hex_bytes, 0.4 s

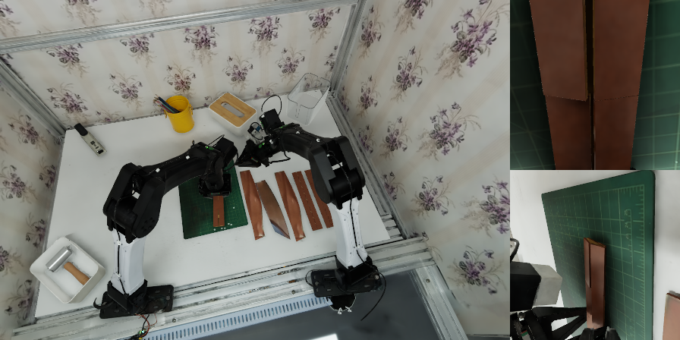R -64 806 499, -78 61 -9, 61 79 4, 6. L -139 859 402, -1 100 -1, 100 1 9, 35. Camera 877, -1 86 51, 100 1 0

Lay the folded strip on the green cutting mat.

8087FE7FA800800800EF68017F68067FC809801588
